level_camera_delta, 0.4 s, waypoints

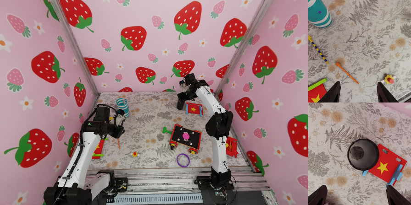R 242 683 655, -4 90 44, 93 -12 34, 87. L -198 673 381, 25 86 45, 88 0 -47, 53. Camera 863, 1 74 67, 100 -1 0

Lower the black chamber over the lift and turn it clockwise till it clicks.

R501526527504512511501 L500500500499500500501
